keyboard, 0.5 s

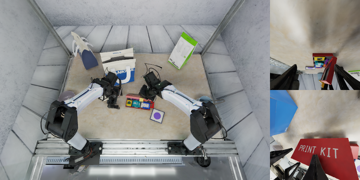R 47 764 320, -41 89 17, 81 45 -37, 0. L -105 780 285, 36 93 -5, 15 0 99, 91. Camera 850, 0 90 43, 100 0 0

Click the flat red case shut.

R> a6 f29 s39
